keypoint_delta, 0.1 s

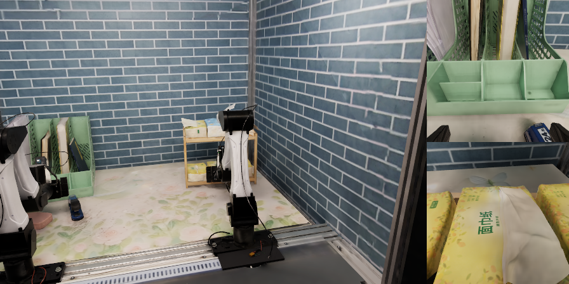R 25 533 1249, -13 38 92, 99 0 14, 93. L -604 475 1021, -29 22 93, 95 -1 30, 93. Camera 581, 0 30 96, 100 1 0

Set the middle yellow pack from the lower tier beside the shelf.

R500500503503503498494502499
